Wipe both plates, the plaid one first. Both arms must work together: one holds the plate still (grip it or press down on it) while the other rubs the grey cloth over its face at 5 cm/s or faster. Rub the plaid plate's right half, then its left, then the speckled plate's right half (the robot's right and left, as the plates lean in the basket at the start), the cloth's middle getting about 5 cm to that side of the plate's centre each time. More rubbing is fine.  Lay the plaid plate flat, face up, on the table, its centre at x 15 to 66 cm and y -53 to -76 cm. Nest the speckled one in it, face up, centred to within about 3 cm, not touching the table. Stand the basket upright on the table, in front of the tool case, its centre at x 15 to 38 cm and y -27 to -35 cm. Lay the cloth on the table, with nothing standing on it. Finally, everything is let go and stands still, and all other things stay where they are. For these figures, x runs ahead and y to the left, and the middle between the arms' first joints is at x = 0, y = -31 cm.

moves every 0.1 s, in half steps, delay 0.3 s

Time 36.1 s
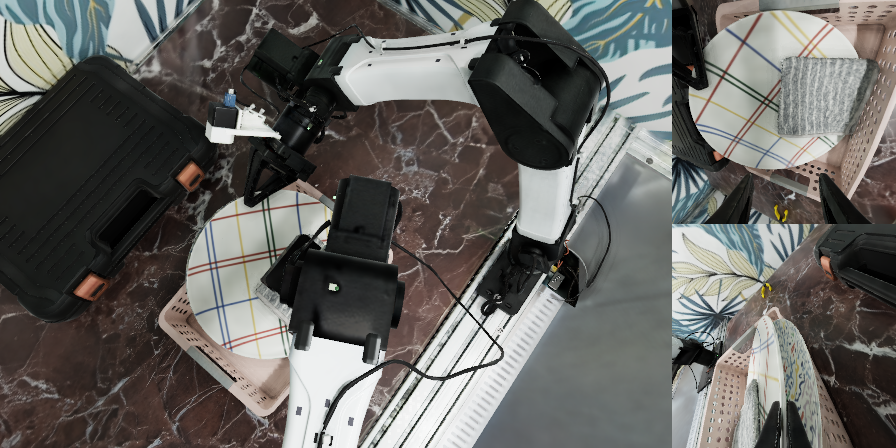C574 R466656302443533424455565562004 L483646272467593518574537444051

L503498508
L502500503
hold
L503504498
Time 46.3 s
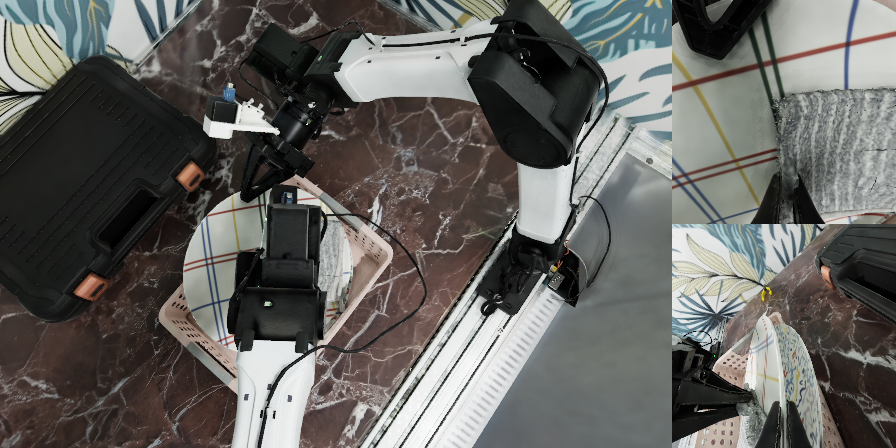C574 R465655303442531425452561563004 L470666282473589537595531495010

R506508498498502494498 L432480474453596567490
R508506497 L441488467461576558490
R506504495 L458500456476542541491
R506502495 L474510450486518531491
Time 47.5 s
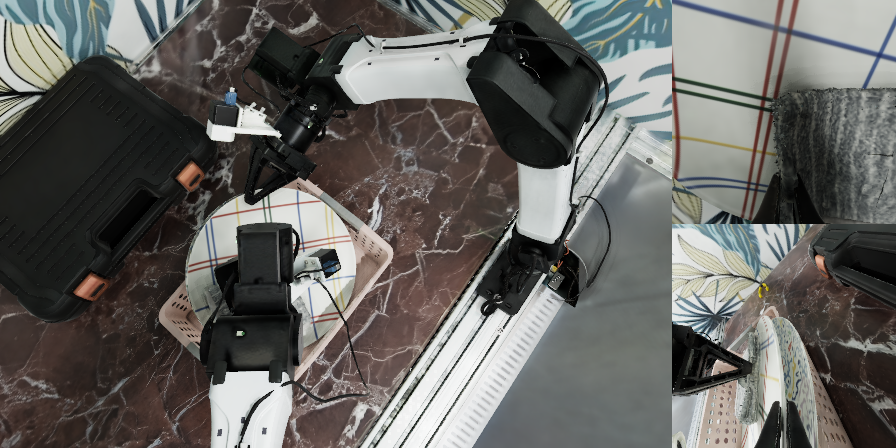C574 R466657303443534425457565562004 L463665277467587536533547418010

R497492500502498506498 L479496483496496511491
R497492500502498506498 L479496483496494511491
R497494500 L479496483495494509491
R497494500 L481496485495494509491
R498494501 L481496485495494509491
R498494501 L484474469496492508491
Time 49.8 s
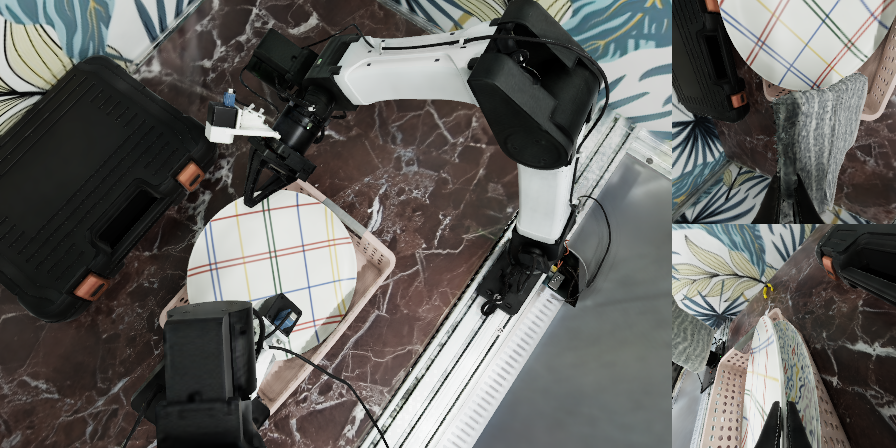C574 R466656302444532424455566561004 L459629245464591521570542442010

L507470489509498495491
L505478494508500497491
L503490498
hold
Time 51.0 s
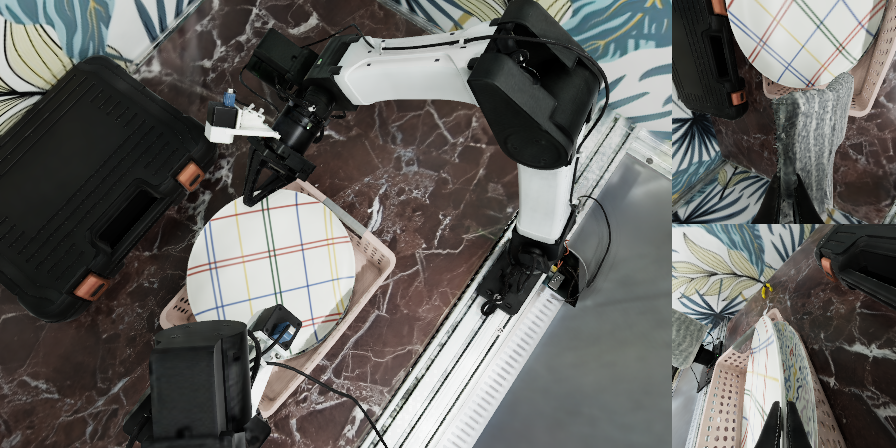C574 R466656302443532424454564562004 L460624242466591524572541445010

L500504503
R499482498498500497498 L500504503
R496466498495500494498
R490450500489500489498
R482434503485500484498
R480428520467504467498
R486434534448510449498
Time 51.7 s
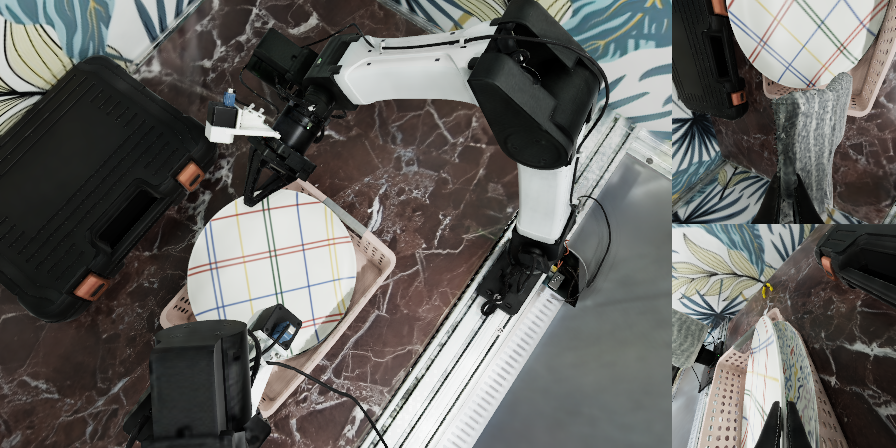C574 R466655302444533424456566561004 L460624242466591524572541445010

R529466564445536452498
R575496586451562460498
R607508599464580470498
R594476617484588489498
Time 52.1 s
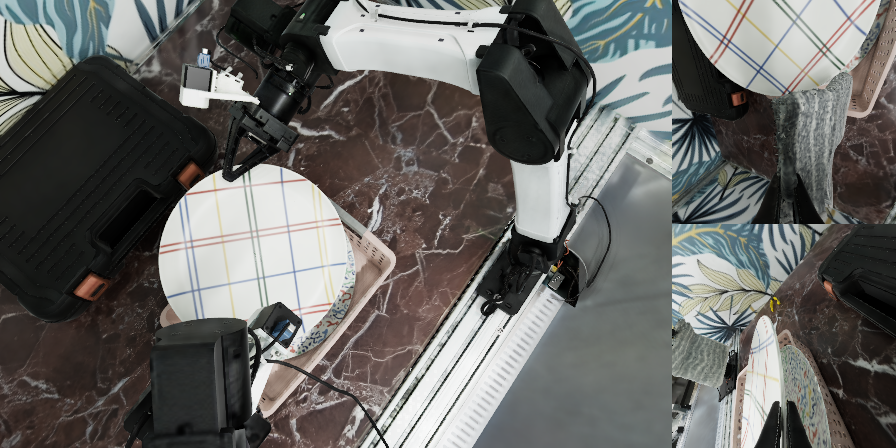C574 R461642308443530424463574557004 L460625243466591524572542445010

R573458633504590502498
R569466641507590502498
R573484646504594499498
R577492648504596495498
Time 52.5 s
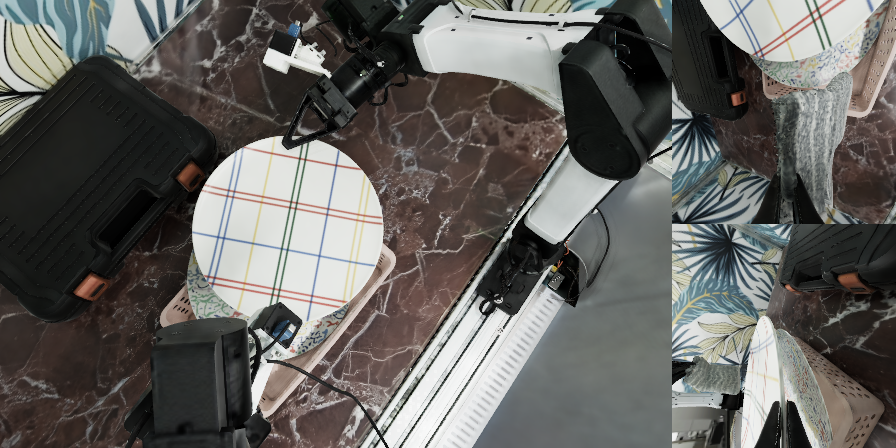C574 R482645322421528445500589546004 L460625243466591524572541444010

R569502644504596495498
R560508643508598497498
R541528638509600495498
R531542638510604497498
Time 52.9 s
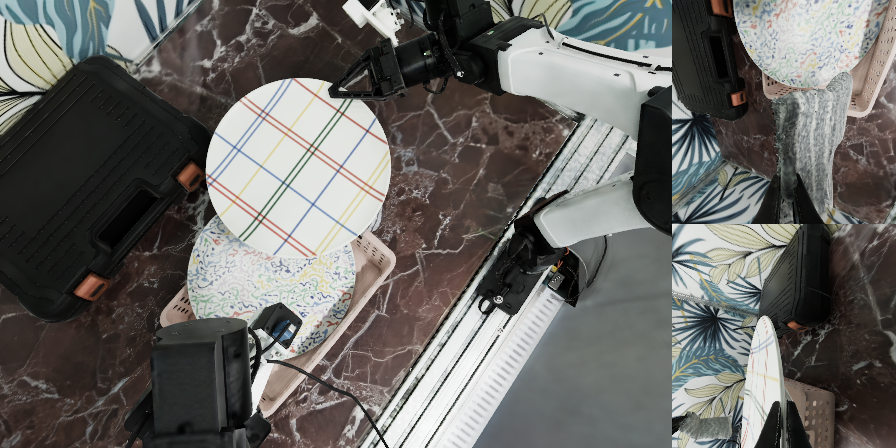C574 R495644338407530481520589542004 L460625243466591524572541444010

R518546641513606497498
R510546644520610500498
R505546633521598501498
R510540621526590505498
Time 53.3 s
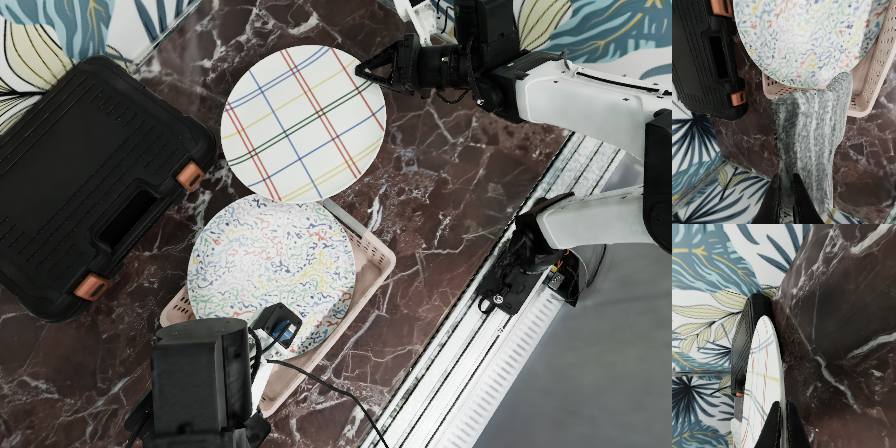C574 R505652353410538520542587525004 L460625243466591524572541444010

R515530597528568506498
R512512577530548512498
R509494561531534511498
R511496547526528508498
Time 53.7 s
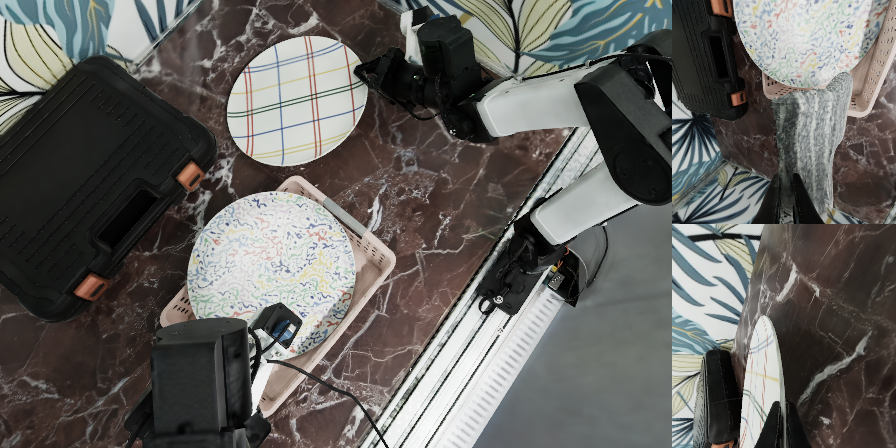C574 R505672366430547554557582502004 L460625243466591524572541444010

R512496539521524504498
R513502536520522502498
R513498533517520499498
R512496529516520498498
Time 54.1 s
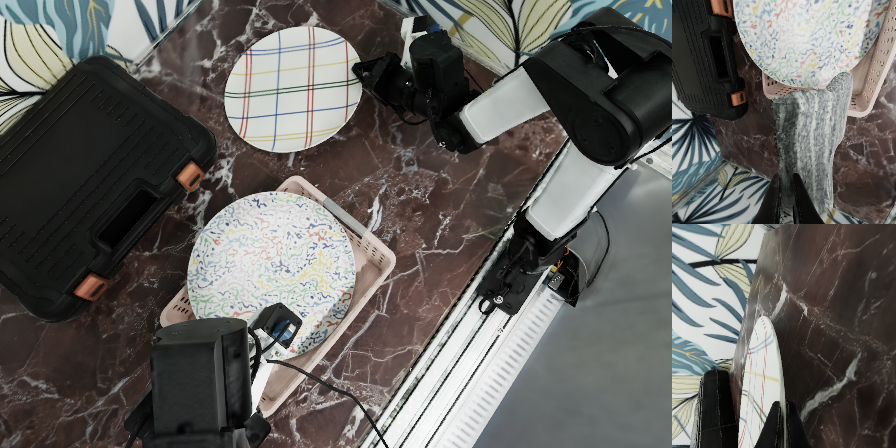C574 R505675370433541562553585502004 L460625243466591524572541444010

R512494526513518497498
R512494526513518497498
R514494527513518497498
R512494526513518497498
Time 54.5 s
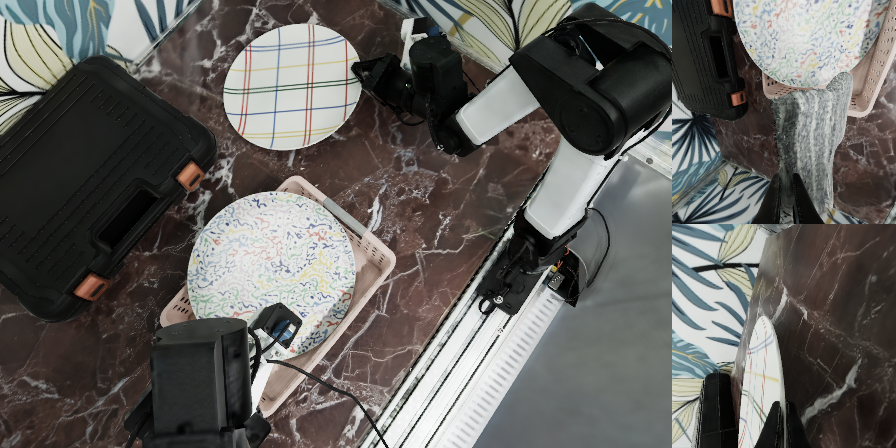C574 R505676371433539563551586503004 L460625243466591524572541444010

R514494525513518497498
R514494522512516496498
R513494517509514495498
R511496514506512498498
R510498510503508498498
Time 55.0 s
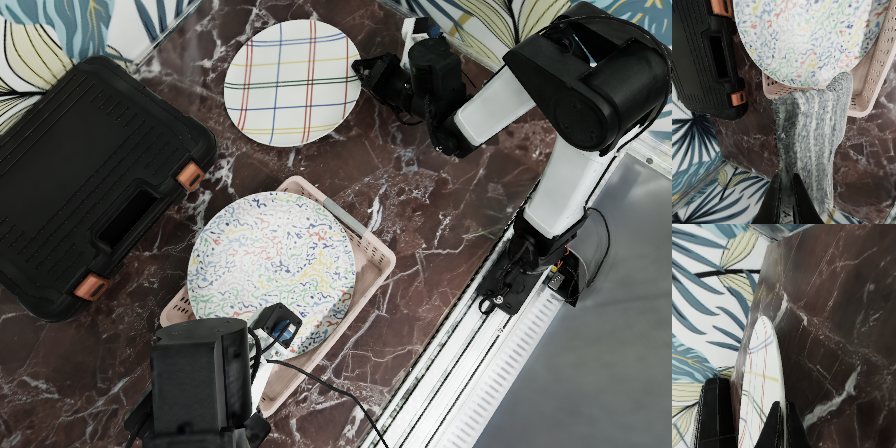C574 R505676372435537566551586504004 L460625243466591524572541444010

R504500505
hold
hold
hold
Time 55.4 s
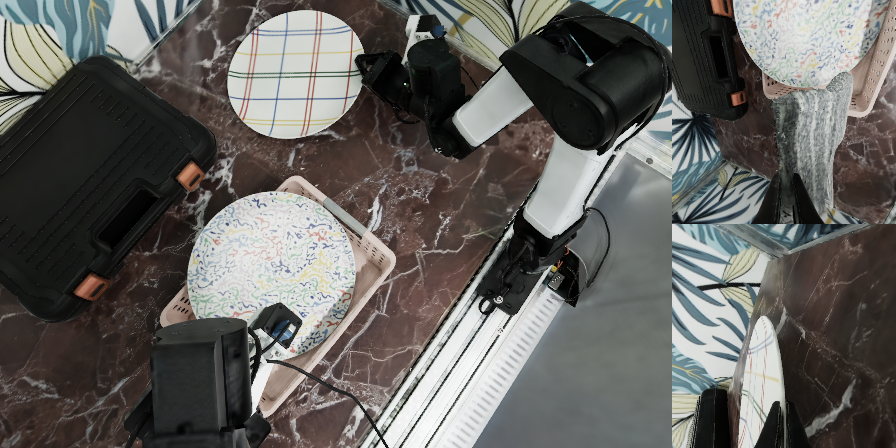C574 R507675374439535571553585504004 L460625243466591524572541444010

hold
R499506498498498501540
R502512499498498501540
R500516497498498501528
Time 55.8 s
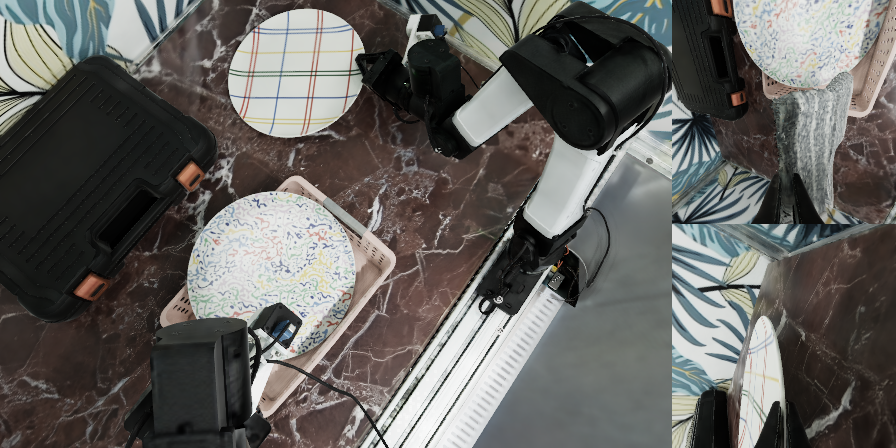C574 R507675374439535571553585504004 L460625243466591524572541444010

R498512497
R509502498
R523496500
R533492500
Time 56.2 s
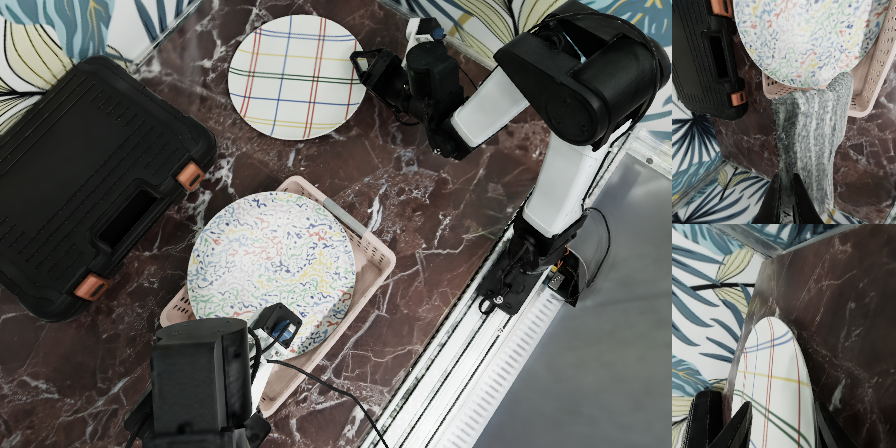C574 R507678374440537571554584502044 L460625243466591524572541444010

R537490502502494503500
R529478498502492503500
R524462494502490503500
R514424492502490503500
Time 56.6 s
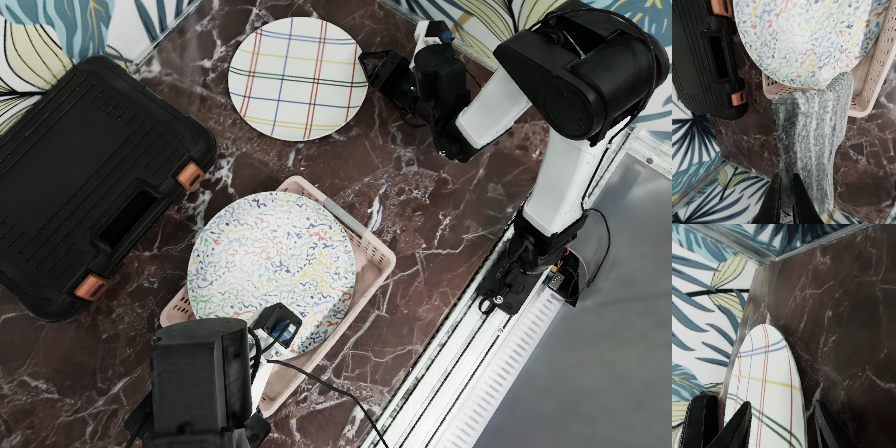C574 R512679375442537573554584501044 L460625243466591524572541444010

R509402488498490501500
R494396472497478500500
R478402462495466496500
R450442435493440491500
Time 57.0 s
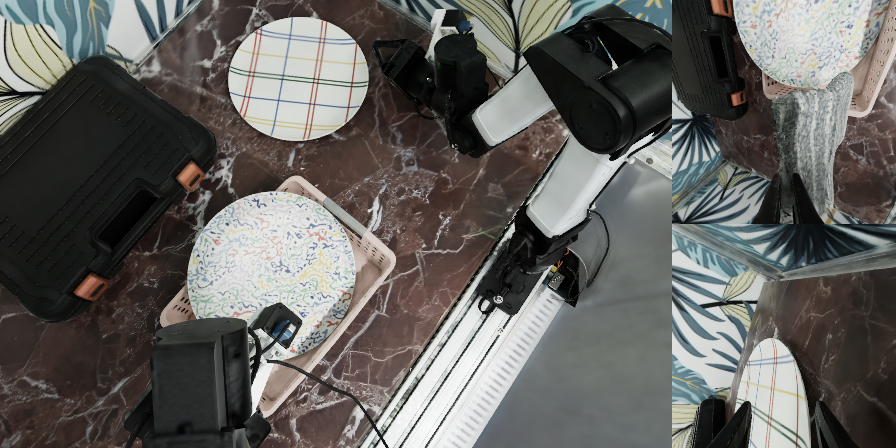C574 R516670376442532575553585504044 L460625243466591524572541444010

R426474411493420488500
R409496393496404488500
R401494382500396490500
R397482377505392494500
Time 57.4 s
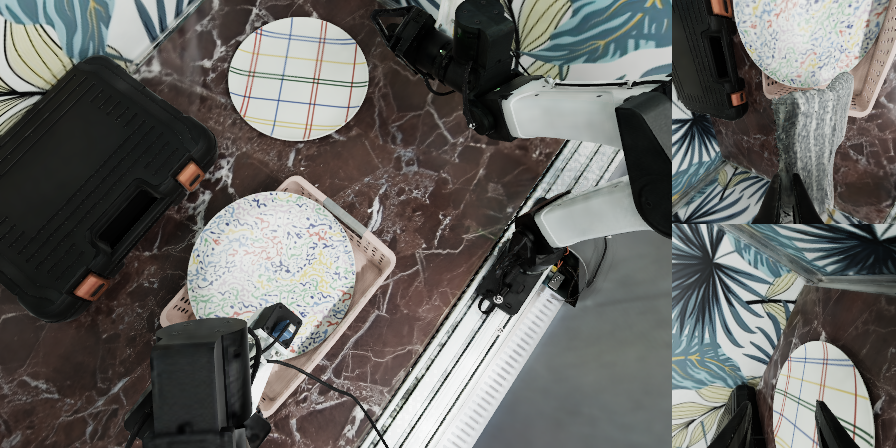C574 R514651374434526570550585515044 L460625243466591524572541444010

R396480373508390497500
R403484368508390497478
R413490365508390497478
R419494363508390497488
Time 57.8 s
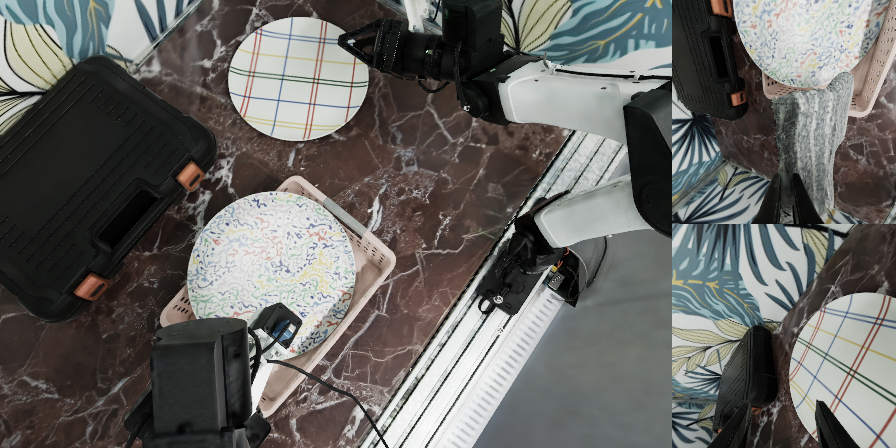C574 R499649361410530533542581540044 L460625243466591524572541444010

R428496361506392498500
R436502359503392498500
R445506358502394496500
R456506362499398496500
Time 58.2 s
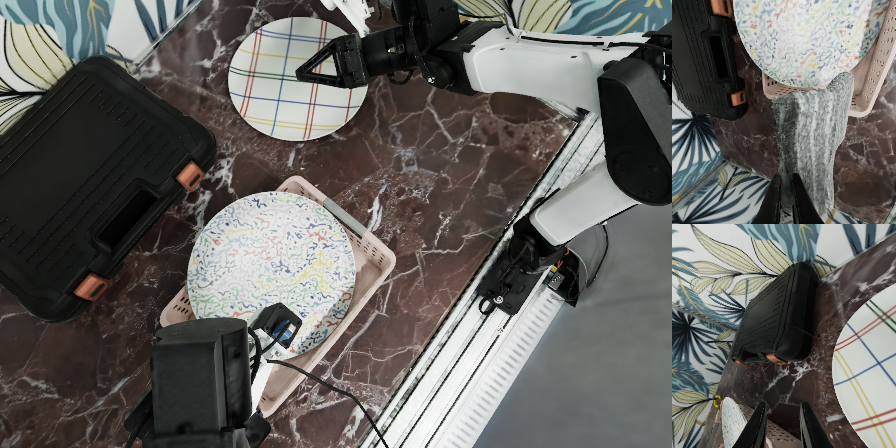C574 R484646348405532494522577560023 L460625243466591524572541444010

R467506363496402495500
R485512373491422495500
R498518383485442494500
R511524397479464493500
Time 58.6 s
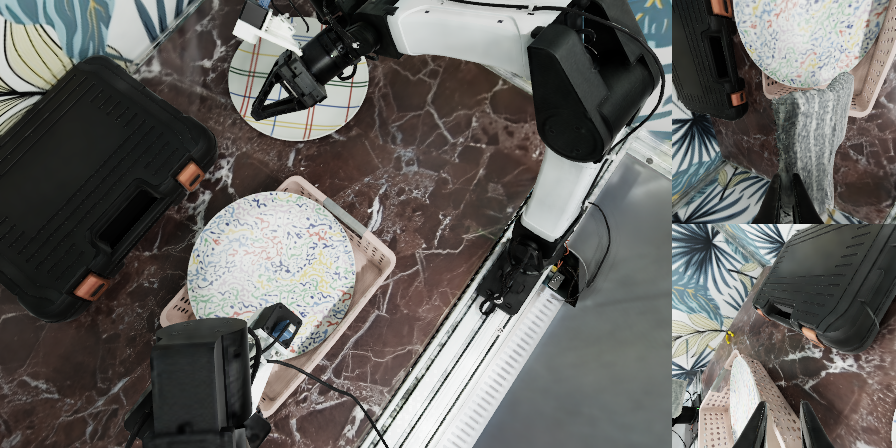C574 R467647330423539449486567572023 L460625243466591524572541444010

R505524415478480494500
R509520437479490496500
R514522449479496496500
R513504467480498498500
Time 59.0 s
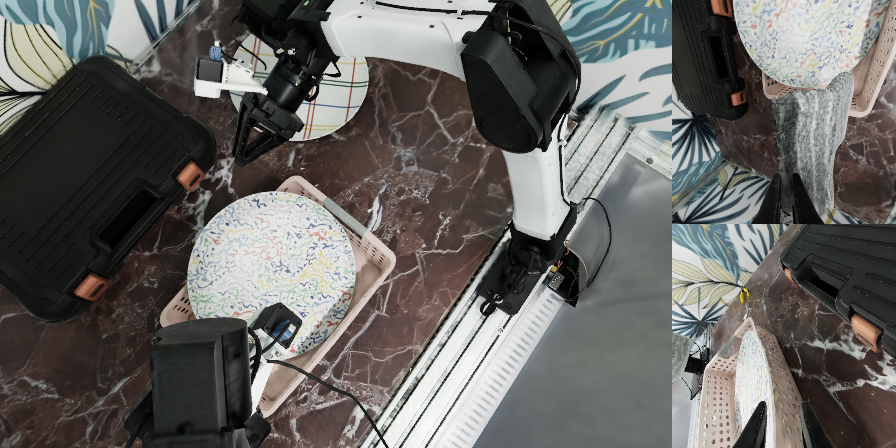C574 R462652315442543431467565568023 L460625243466591524572541444010

R510486480483500501500
R506470485484500502500
R509472483484498502500
R511472481483498501500
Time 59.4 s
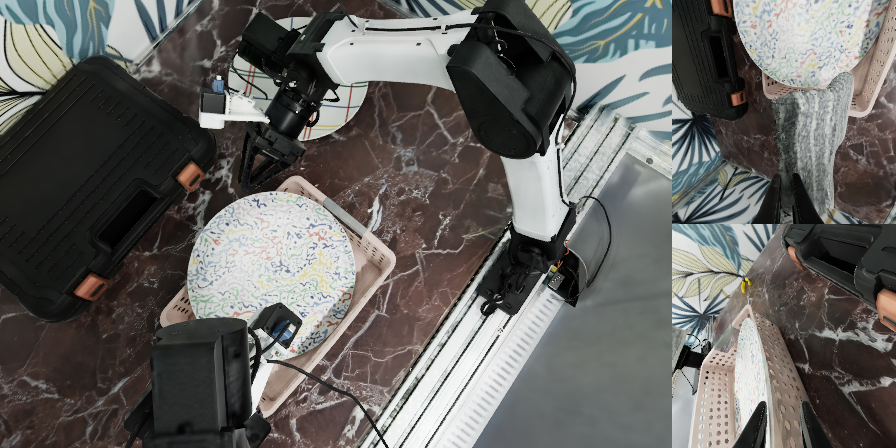C574 R463660310445543428467568566023 L460625243466591524572541444010

R512472480483498501500
R512472480484498499500
R509472485487498500500
R505478491491498502500
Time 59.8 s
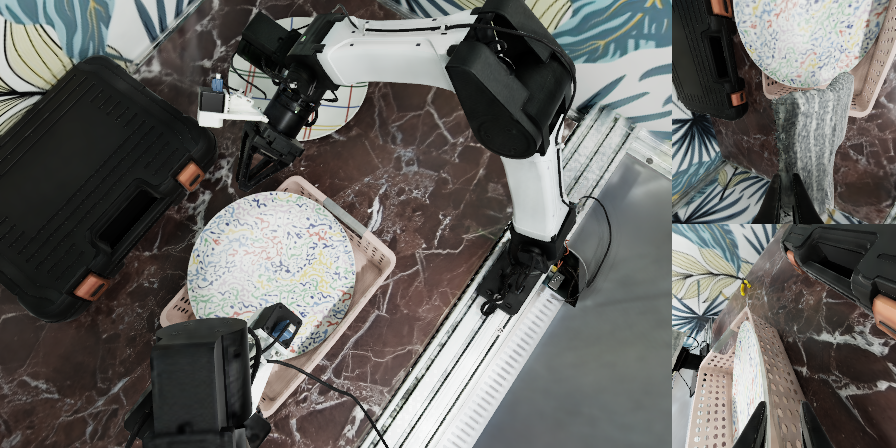C574 R463660310444542429467568566023 L460625243466591524572541444010

R504490495494498499500
R500498497
hold
hold
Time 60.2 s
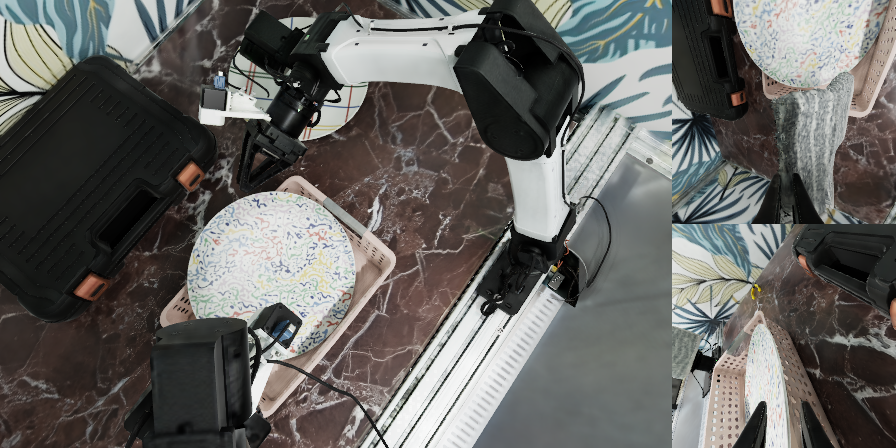C574 R464656308444537426466571562023 L460625243466591524572541444010

R497500502
R497500502
R497500502
R497502502
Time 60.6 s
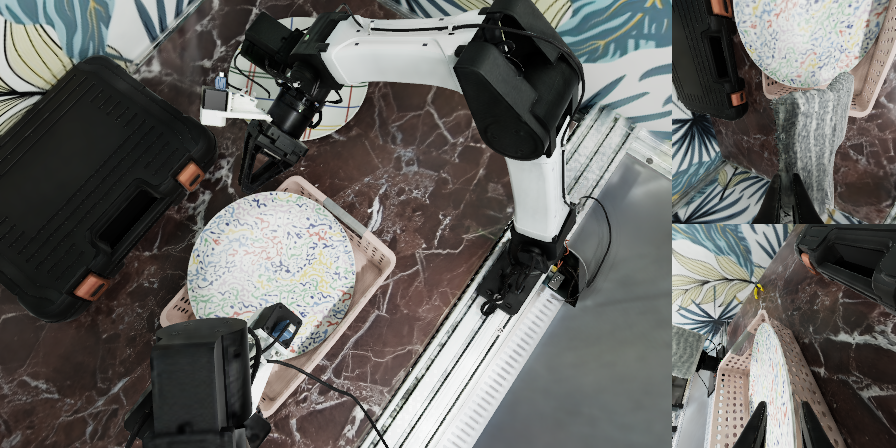C574 R464656308445537425467572560023 L460625243466591524572541444010

R498502501
R498504501
R498506501
R498506501
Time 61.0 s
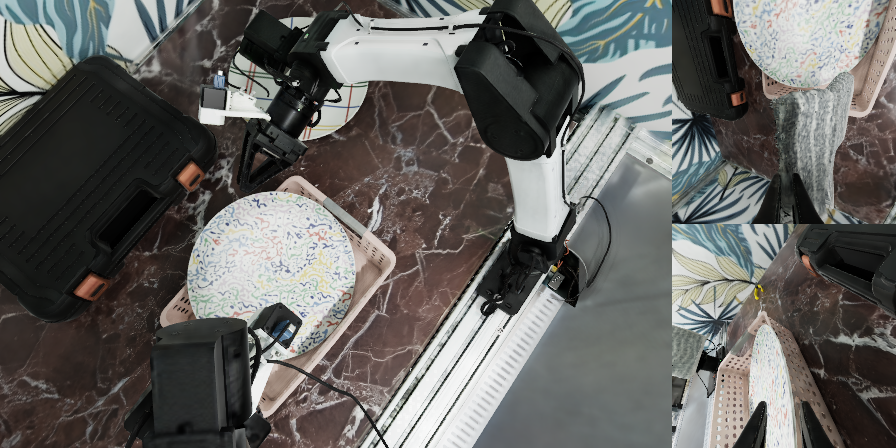C574 R464655308444537425466572561023 L460625243466591524572541444010

R504516495 L517518515
R509526488 L535536531501502502491
R512534483 L557558554501504502491
R514536479 L570568574504506502491
R511526481 L571570584510504503491
R509520483 L570570587512502503491
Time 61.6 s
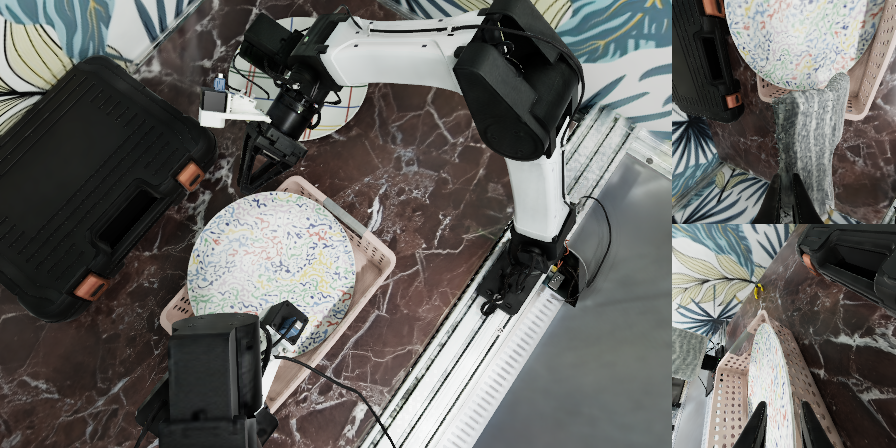C574 R464657307445537425465572561023 L463629244467592522572539443010

R507510489504504502478 L563568591512500503491
R503502498504504502478 L555566594512500503491
R501498502503504500492 L510556591512498503491
L469540587515498503491
